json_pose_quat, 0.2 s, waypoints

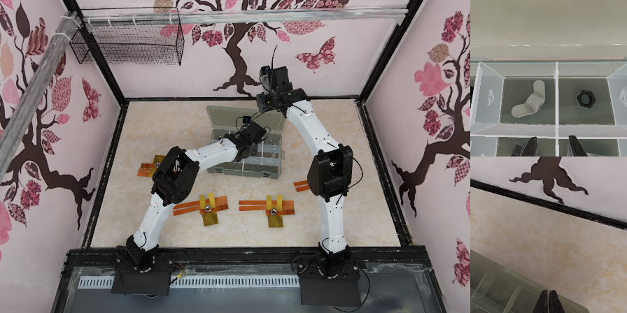R 547 -97 231, 66 25 -71, 35 -94 -1, 0. L 455 -24 67, 64 -1 -77, -6 -100 -4, 23. Camera -180 -25 995, 53 3 -85, 3 -100 -2
{"right": {"position": [0.547, -0.097, 0.231], "rotation": [0.070, -0.909, -0.161, -0.377], "gripper": 0.000}, "left": {"position": [0.455, -0.024, 0.067], "rotation": [0.009, -0.939, 0.037, -0.342], "gripper": 0.023}}

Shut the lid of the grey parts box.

{"right": {"position": [0.549, -0.097, 0.237], "rotation": [0.069, -0.907, -0.162, -0.383]}, "left": {"position": [0.434, -0.025, 0.096], "rotation": [-0.006, -0.949, 0.038, -0.314], "gripper": 0.024}}
